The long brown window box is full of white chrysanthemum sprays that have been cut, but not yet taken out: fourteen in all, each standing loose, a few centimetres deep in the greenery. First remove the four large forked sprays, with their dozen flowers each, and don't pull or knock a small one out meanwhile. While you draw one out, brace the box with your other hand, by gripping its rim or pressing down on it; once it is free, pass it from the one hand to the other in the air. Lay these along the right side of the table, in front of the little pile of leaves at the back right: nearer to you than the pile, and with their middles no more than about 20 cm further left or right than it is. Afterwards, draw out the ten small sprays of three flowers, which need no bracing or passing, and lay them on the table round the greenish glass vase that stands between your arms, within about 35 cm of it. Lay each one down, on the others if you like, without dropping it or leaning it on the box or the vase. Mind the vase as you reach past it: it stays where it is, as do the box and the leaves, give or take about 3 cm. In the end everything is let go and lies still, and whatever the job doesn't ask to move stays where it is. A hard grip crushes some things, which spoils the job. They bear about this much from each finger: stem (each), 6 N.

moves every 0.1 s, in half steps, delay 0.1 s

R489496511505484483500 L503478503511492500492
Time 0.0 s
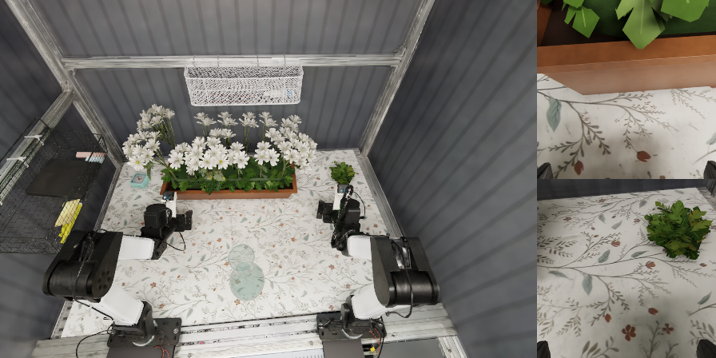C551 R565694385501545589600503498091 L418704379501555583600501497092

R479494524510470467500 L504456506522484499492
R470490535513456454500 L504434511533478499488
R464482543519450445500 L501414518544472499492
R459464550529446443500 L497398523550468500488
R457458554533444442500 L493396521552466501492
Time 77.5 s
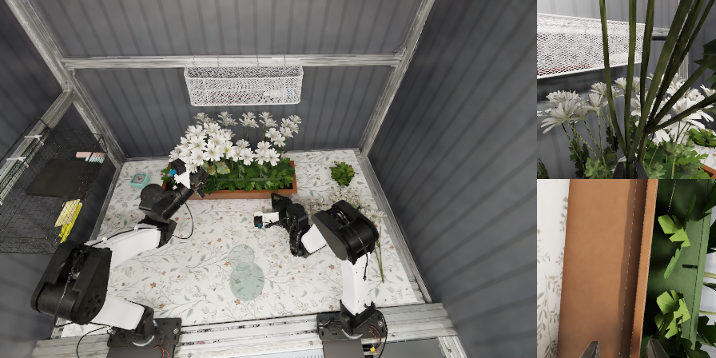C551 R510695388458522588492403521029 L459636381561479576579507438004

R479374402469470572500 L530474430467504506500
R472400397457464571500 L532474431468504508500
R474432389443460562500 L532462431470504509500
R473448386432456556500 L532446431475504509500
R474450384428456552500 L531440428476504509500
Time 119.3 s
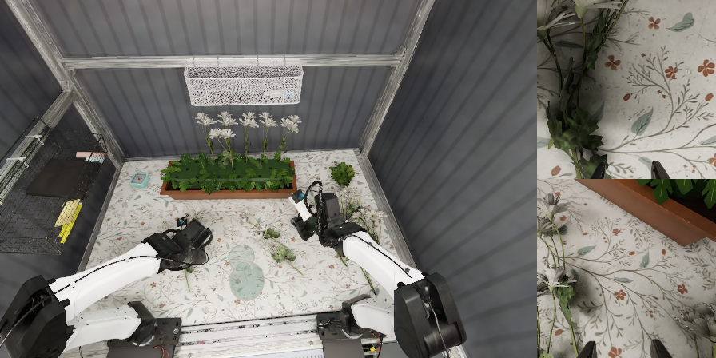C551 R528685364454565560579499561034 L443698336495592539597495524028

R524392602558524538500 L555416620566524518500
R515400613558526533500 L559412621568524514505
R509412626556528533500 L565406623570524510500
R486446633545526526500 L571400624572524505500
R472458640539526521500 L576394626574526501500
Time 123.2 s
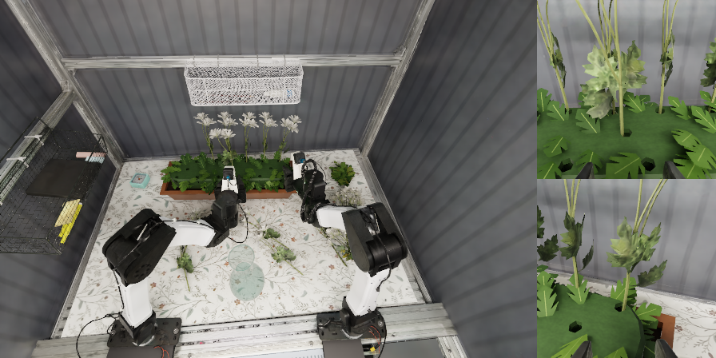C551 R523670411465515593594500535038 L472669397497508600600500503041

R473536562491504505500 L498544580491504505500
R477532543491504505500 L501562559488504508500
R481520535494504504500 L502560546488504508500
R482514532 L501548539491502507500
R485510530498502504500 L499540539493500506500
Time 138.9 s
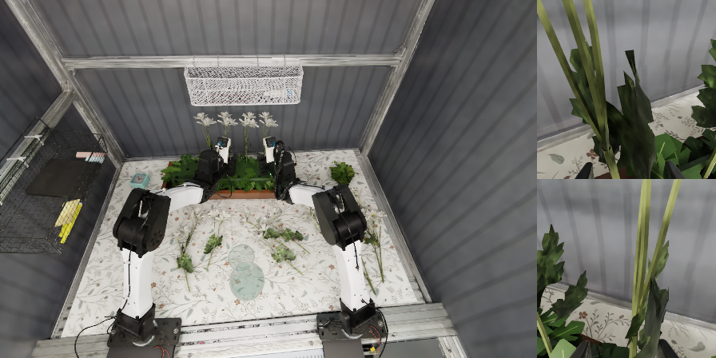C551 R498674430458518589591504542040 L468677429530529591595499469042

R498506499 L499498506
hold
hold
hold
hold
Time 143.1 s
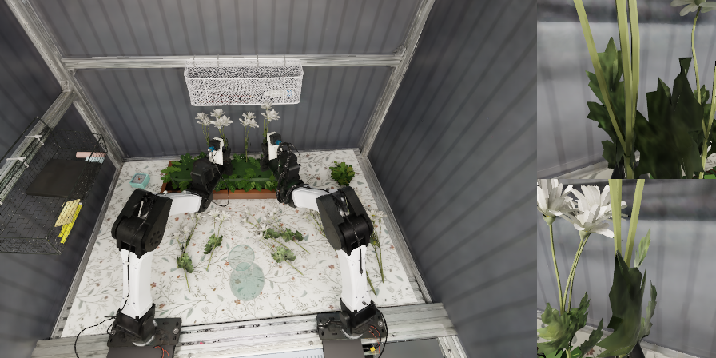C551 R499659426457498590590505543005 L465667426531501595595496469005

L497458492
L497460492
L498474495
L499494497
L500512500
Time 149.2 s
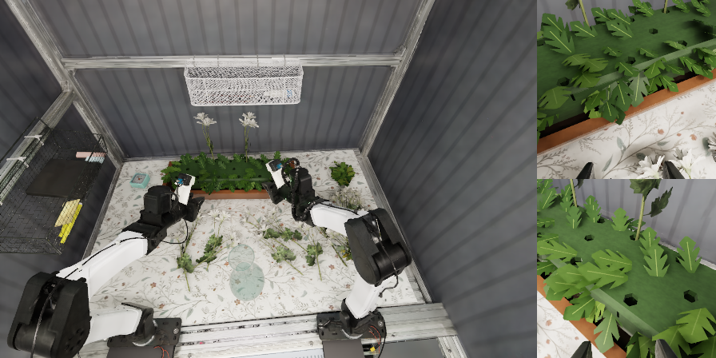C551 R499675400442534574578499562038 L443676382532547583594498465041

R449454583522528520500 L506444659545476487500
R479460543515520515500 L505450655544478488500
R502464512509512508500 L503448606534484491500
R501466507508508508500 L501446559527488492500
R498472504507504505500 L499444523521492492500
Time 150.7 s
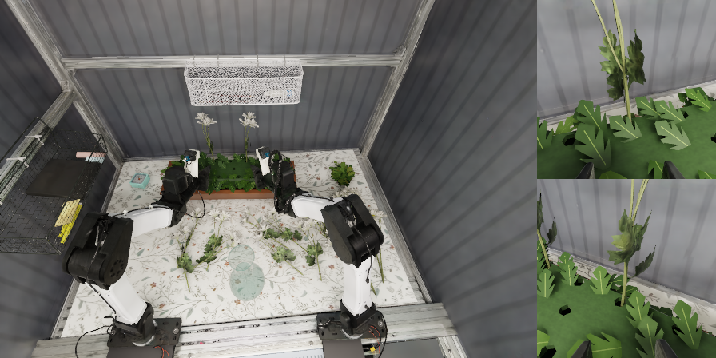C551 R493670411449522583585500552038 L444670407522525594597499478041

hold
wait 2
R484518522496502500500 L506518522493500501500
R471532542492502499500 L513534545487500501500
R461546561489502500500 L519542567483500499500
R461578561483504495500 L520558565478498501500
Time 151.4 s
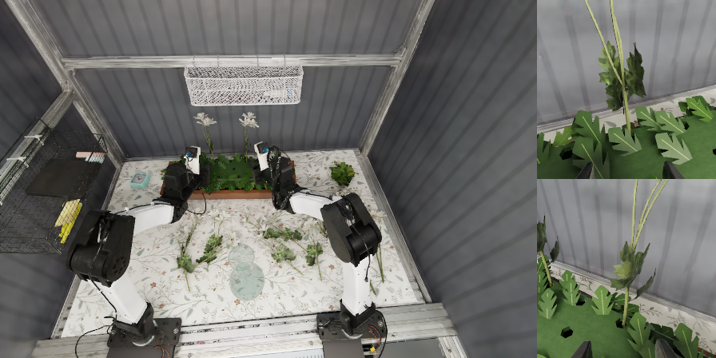C551 R490665415448517584585500552038 L445669412522524594597499477041

R475594544478504491500 L513560545478498501500
R479584534480504491500 L510550537482498501500
R482568532483502493500 L507538534487500501500
R484556532489502495500 L507534534491500501500
R486560527489502495500 L507534529491500501500
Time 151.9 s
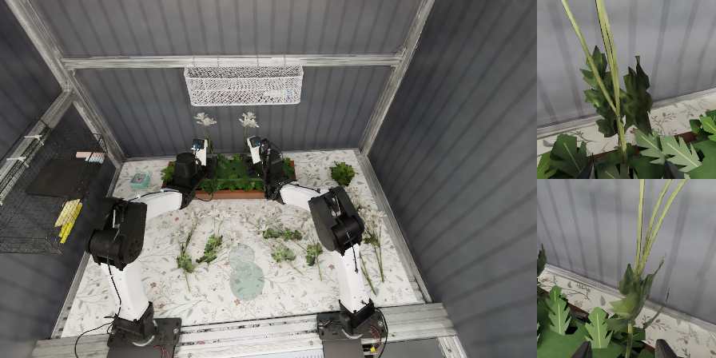C551 R484669424449520584585502552038 L448672422522529593598497478041

R489566521487502494500 L505536524491500501500
R489566519487502494500 L504534521491500501500
R492564514488502493500 L502532516491500501500
R492560514488502493500 L503530514493500501500
R494558515488502493500 L502530516493500501500
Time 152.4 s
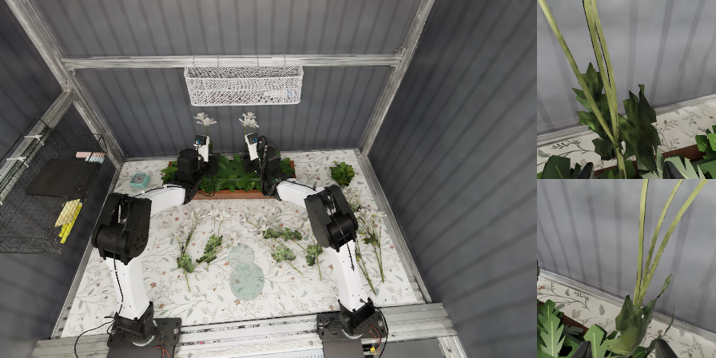C551 R482669428449519584586503552038 L449672426522529593598496478041

R492556518490502493500 L503530519493500501500
R494560513490502493500 L503532514493500501500
R497564507488502493500 L501532509492500503500
R500566504486502492500 L500534504490500502500
R500564504488502493500 L500534504490500502500
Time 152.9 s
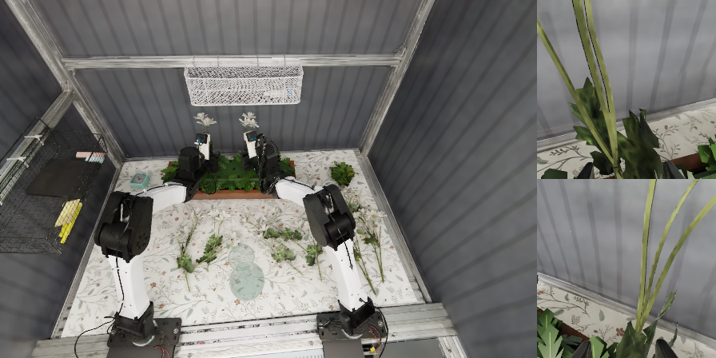C551 R480668429449518584586503552038 L450672428522529593598496478041

R500562504488502493500 L500534504492500503500
R500562504488502493500 L498534504493500501500
R501556503490502493500 L499530502493500501500
R500536500493500497500 L500518500
R500512500 L498506499
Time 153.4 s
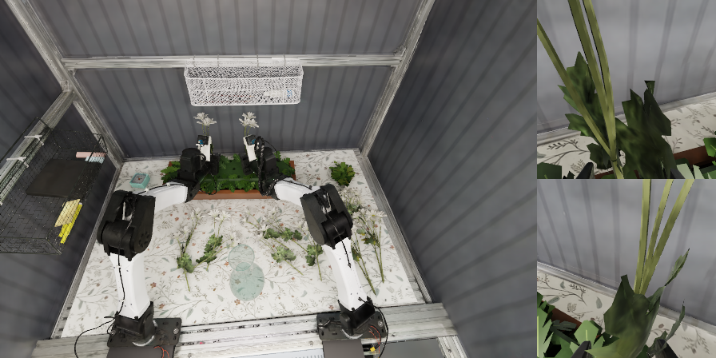C551 R480675430450523583586503551038 L450676428522532592598496478041

hold
R500496500
R500496500
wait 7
R500496500500500500468 L499498502500500500466
R498496499500500500468 L497498501500500500466
R498498499500500500484 L497498501500500500483
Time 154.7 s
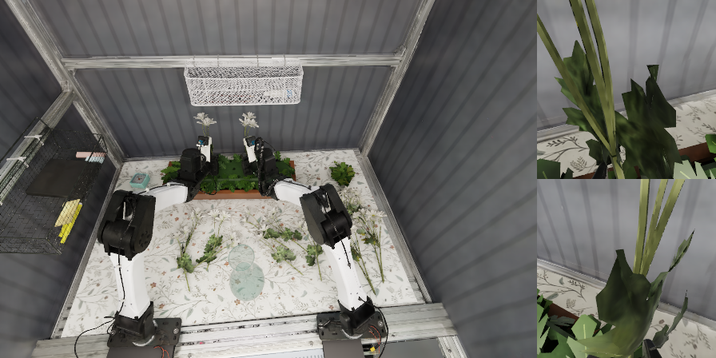C551 R480676430450524583586503551014 L450676428521532592598496479015

hold
R497486501504500502500 L504486502504500500500
R497474503509500504500 L507476503509502499500
R498460499518500510500 L506464502519500495500
R501446498528500516500 L501452503529500493500
R502440494533500519500 L498448499534500493500
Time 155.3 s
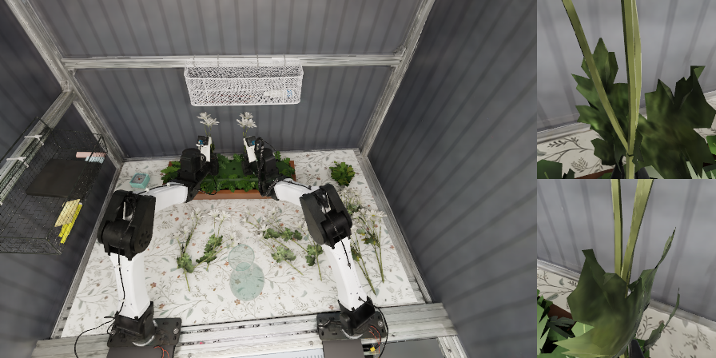C551 R480676430450522584586503551005 L450676428521531593598496479006

R504440491533500519500 L498446495536500492500
R507442490532500518500 L497448492536500492500
R507444488532500518500 L498452490534500493500
R507464488523500512500 L496456489534500493500
R507486488516500509500 L497460488531500494500
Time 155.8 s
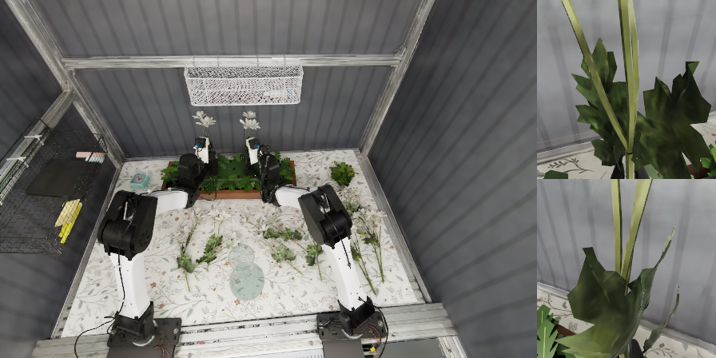C551 R481671428449506586586503551005 L450671427522516596598496478005

R506494492511500505500 L497482488524500495500
R504498495506500502500 L497504486514500497500
R504484495 L498512490509500499500
R505470493 L497514492
R508452491 L497492492
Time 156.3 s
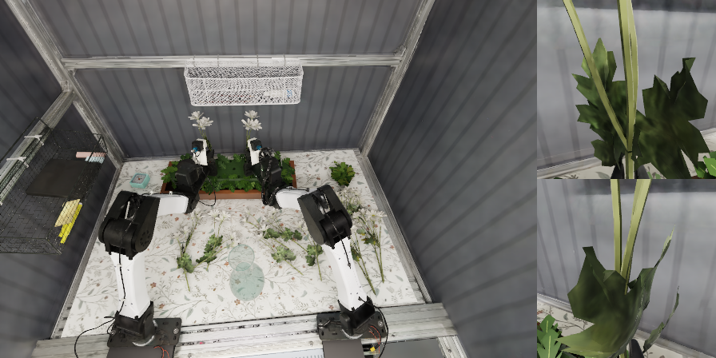C551 R482669428448499586586503552005 L449669426522505597597496478005

R509434489 L496474489
R509434489 L497468488
R508444491 L497464488
R505466493 L497456488
R504482495 L497454488
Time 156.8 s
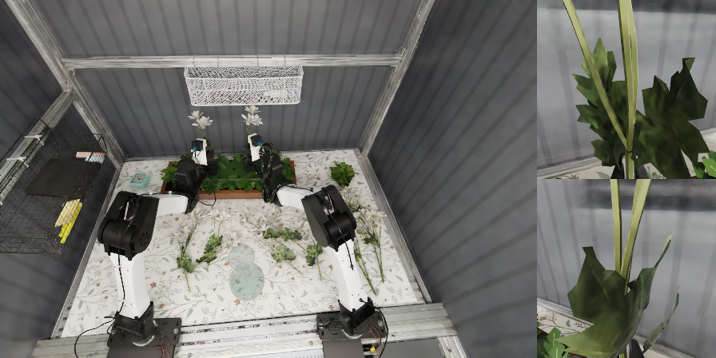C551 R482663427448499586586503552005 L449668425522505597597496478005

R504480495 L497456488
R504478495 L498456488
R503476497 L498460490
R501486498 L499464493
R500498500 L499468493
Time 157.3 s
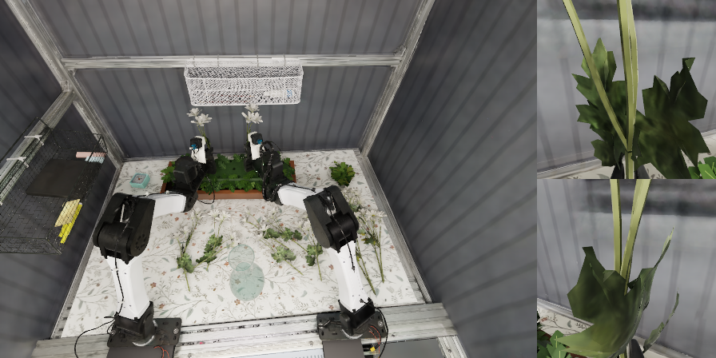C551 R482660426448499586586503552005 L449665425522506597597496478005

R500506500 L499468493
R500506500 L499466493
R500504500 L498464495
R498504499 L498466495
R500506500 L500478496
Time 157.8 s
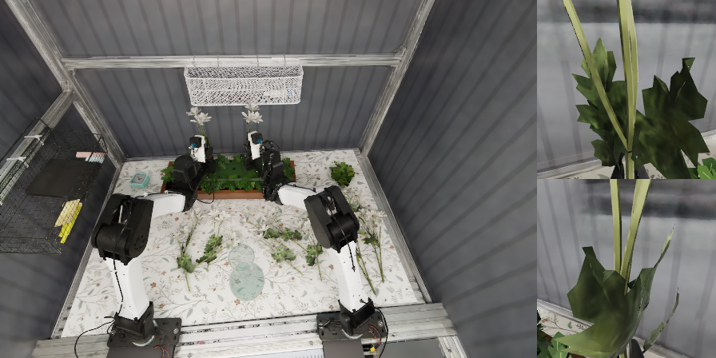C551 R482660426448499586586503552005 L449663424522505597597496478005

R500504500 L501492498
R500504500
R500506500 L501506503
R500504500 L499504502
R500504500 L500504500
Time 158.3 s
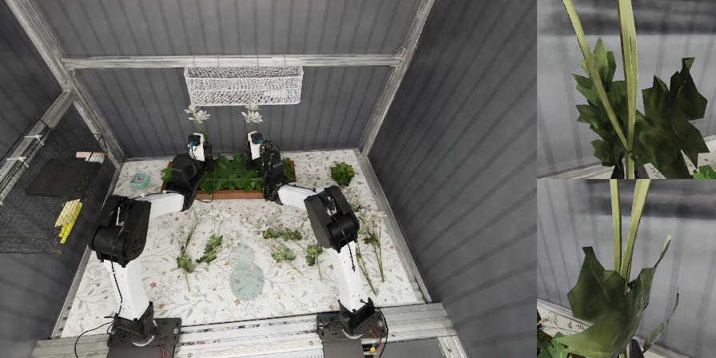C551 R482660426448499586586503552005 L449660424523504597597496478005

R500504500
R500504500
R500504500
R500504500
R500504500
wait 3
R518504477494500493500 L498512473488500502500
R538506453487500486500 L496522444480500502500
R551500433480498481500 L492530416471500503500
R543474446488498486500 L492520427475498502500
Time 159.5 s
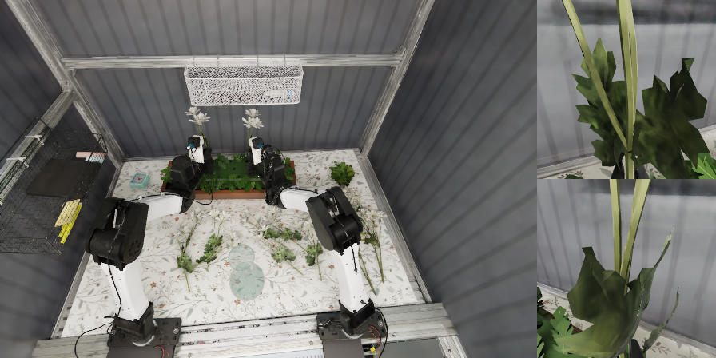C551 R485665421448508585585501552005 L448662419523510597597496478005

R545468450488498486500 L496522429473498502500
R550490445482498481500 L496538424469498502500
R557514433473498476500 L491556409460496502500
R547514446478498480500 L490550426466496503500
R548510444478498480500 L490546426466494503500
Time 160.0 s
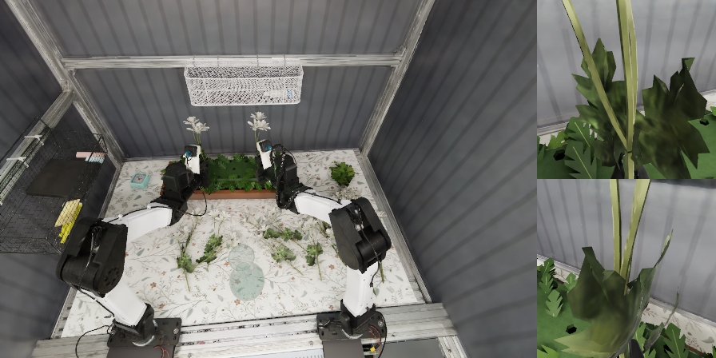C551 R494660409448520583585498553005 L447663405524524594597496477005

R550518439477496477500 L488554421464494502500
R558524427472494475500 L486564407457492503500
R548516440476496479500 L487554423464492502500
R546520439476494481500 L487554425463492504500
R546534433472492479500 L485564419461490505500
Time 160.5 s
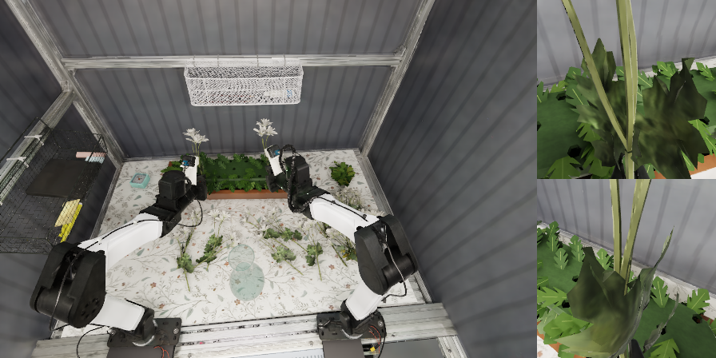C551 R503660398450535579583494555005 L447666391523539589597494478005

R555544421468490478500 L484572406458490506500
R545534436474492480500 L486562422465490507500
R542534433475490483500 L483560423463490506500
R542542429473488482500 L480562420463488506500
R550552419469486480500 L479566406458488506500
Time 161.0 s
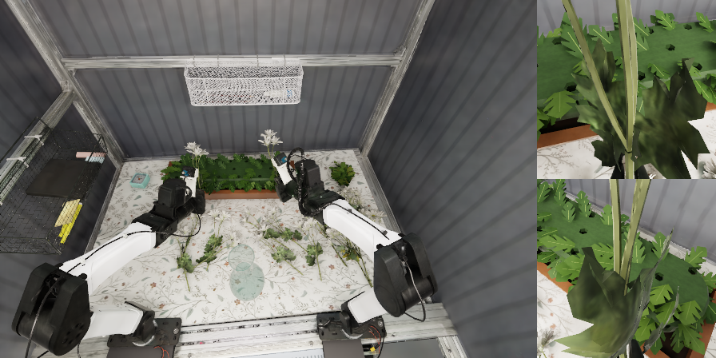C551 R512665385451551570579492561005 L446673377519556580598493481005

R541542435474488484500 L482558420465488507500
R538540431474488484500 L480560420464488508500
R540544426472486484500 L478564414461488509500
R547550416468486482500 L477568401457488508500
R539540430474488484500 L477556416464488508500
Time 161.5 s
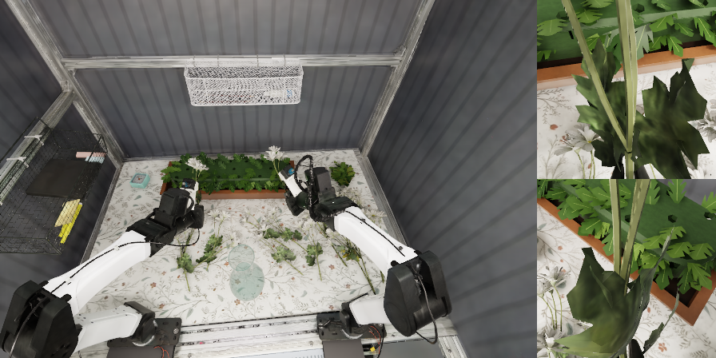C551 R521671374453565560574493566005 L446679363516570569598493484005

R538542427474486484500 L475558415464488508500
R538544421472486484500 L475560411461486509500
R549548412469486480500 L475564400459486510500
R537538424474488484500 L475554415465488511500
R538540423472486484500 L472556414465486511500
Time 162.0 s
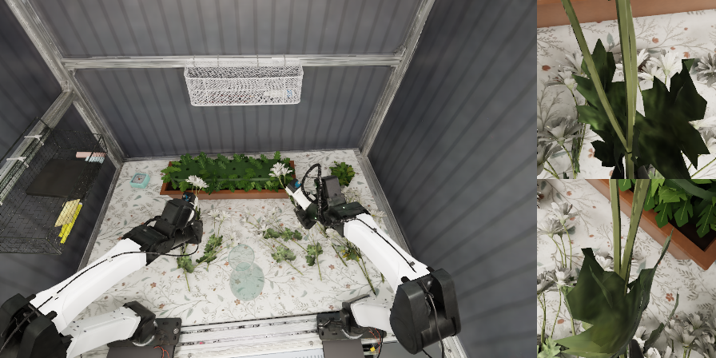C551 R528677363456575549570494571005 L445684351514581557599492487005

R542544418471486481500 L469556410462486512500
R550548408469486480500 L470560398460486513500
R540538421474488484500 L472550414465486511500
R539538419473486482500 L472552412465486511500
R541540415474486480500 L474554408462484512500
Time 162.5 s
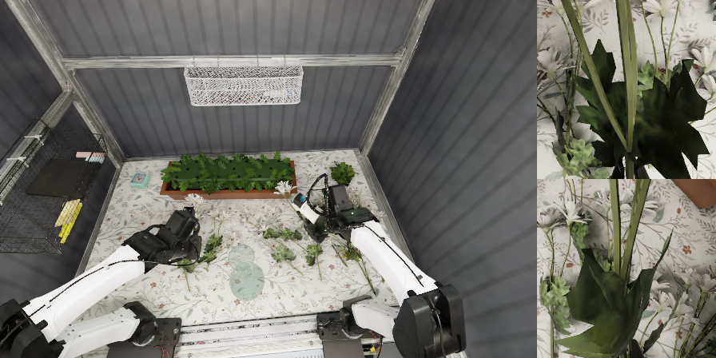C551 R536683352462585537565495576005 L444690337510590543599493491005

R549546406470486478500 L479560397460484513500
R544538419474490480500 L479552413465484511500
R548542423475488478500 L485556418465480511500
R550548424473486476500 L493560419467474512500
R559556414471484472500 L503570412464472513500
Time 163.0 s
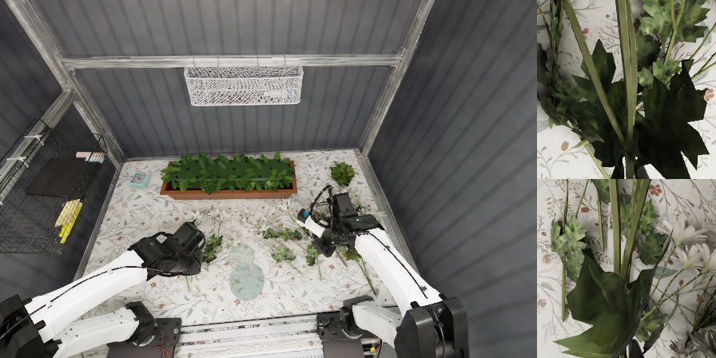C551 R542689340468591526558497581005 L445697325506596528600494497005

R545542430475486476500 L494560428470474513500
R544550443477484477500 L485556448473474512500
R546562454480480476500 L481554463476478509500
R554580456476478475500 L484562467475482509500
R544584464477480473500 L482552471481486509500
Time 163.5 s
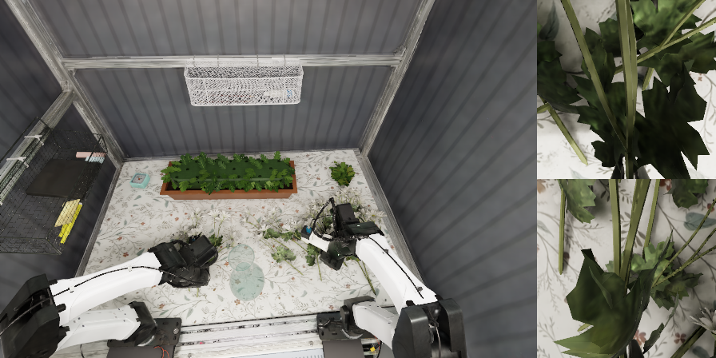C551 R550700331479597513550499587005 L448706316503599514600497506005

R534580477481484472500 L483538480486490507500
R521554487489488480500 L480524485492492508519
R513532490493494486500 L478518484492492509519
R508510492497496492519 L474488484500492511512
R505506489493498495519 L472458484507492514500
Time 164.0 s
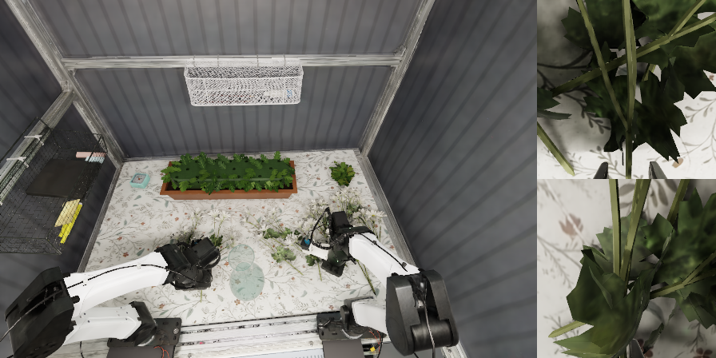C551 R555711330490599506544499590008 L449709315504599510600495508023

R505506483491498496511 L471434486515492515500
R505464478495498507500 L472404490524492515500
R503420477499498517500 L464392493529490519500
R501406477499498522500 L456426492519488521500
R494416478498496521500 L451466492509488524500
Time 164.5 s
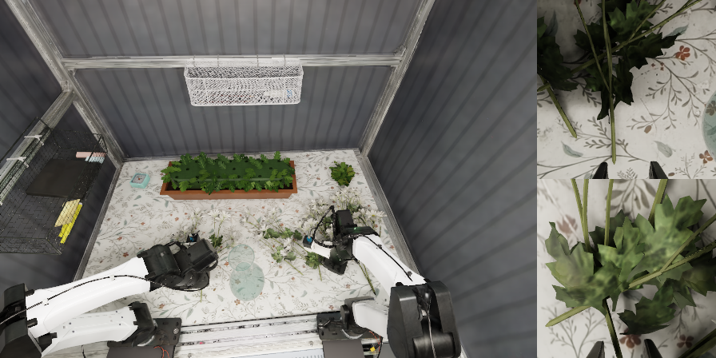C551 R556703333485598515545493589023 L452690314508596527599490506024

R490450463486494518500 L447504491500488526500
R490468457483494514500 L454512491499490523500
R492470464486496513500 L463510495498492519500
R492468473491496511500 L467510497499492517500
R492470477491498511500 L474510495498494514500
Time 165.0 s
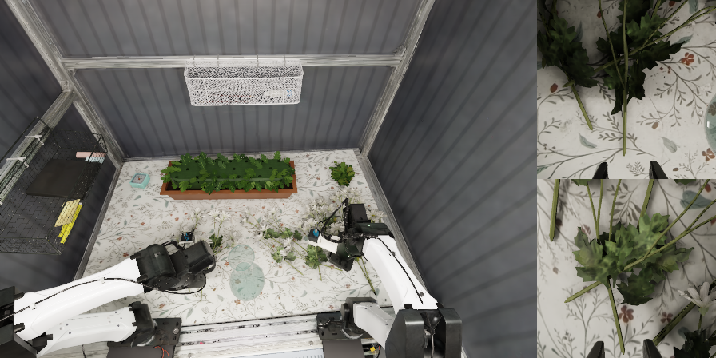C551 R556696331479597515543495590023 L449689314502596528599496510024

R492472477492498509500 L482508497498496510500
R492472477492498509500 L488506497499498506500
R492472479492498509500 L494504498
R493478480490500509500 L496504498
R493484480491500507500
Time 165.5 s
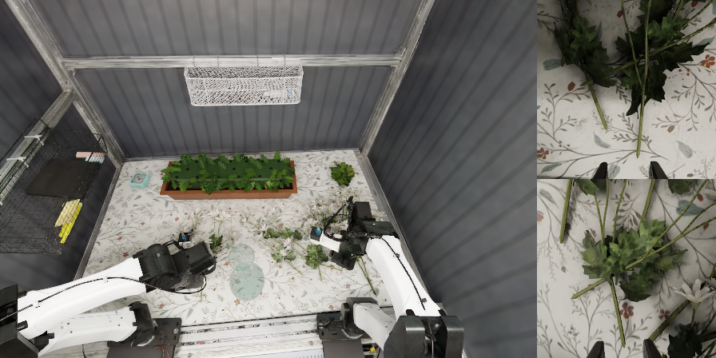C551 R556692331476596516542496591023 L446690314496596527599501512024

R494490478489500506500
R493490480489500506500
R493490480491500505500
R493490480491500505500
R494492482491500505500
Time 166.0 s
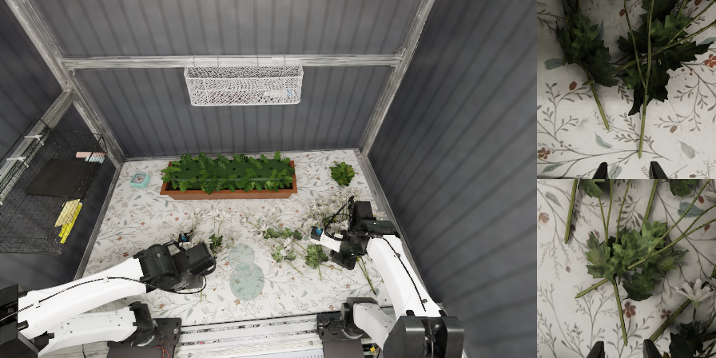C551 R555692330475596515542497591023 L446690313495596527599501512024

R497494488492500503500
R499498493
R500502496
R500504496
hold
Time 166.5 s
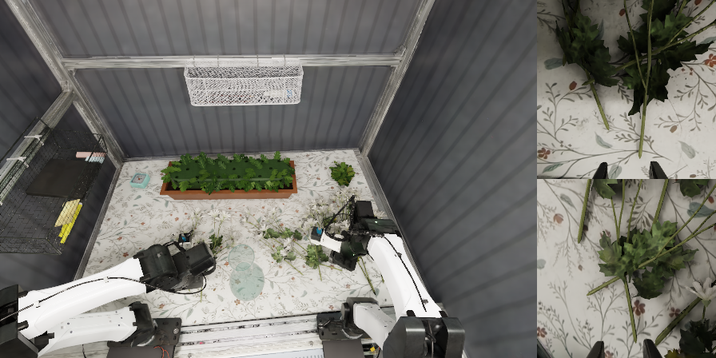C551 R555690328473596512542501591023 L446690313495596527599501512024

hold
hold
hold
hold
hold
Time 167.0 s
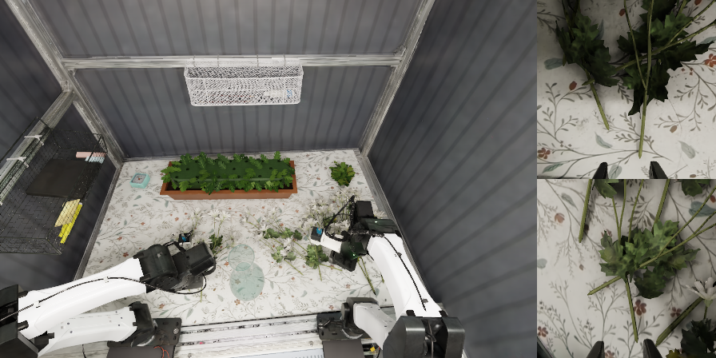C551 R555691328473596511542501591023 L446690313495596527599501512024

hold
hold
hold
hold
hold
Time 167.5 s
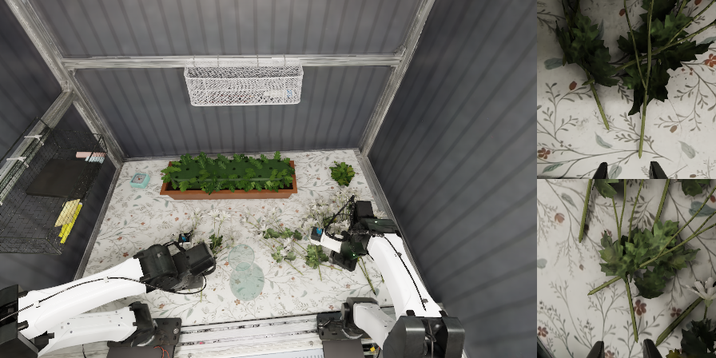C551 R555691328473596511542501591023 L446690313495596527599501512024

hold
hold
hold
hold
hold
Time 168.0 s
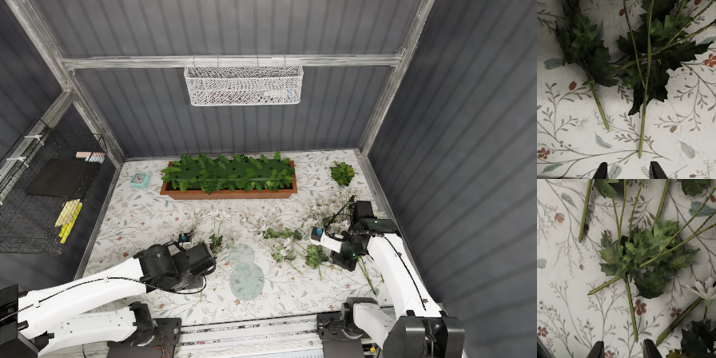C551 R555691328473596511542501591023 L446690313495596527599501512024

done
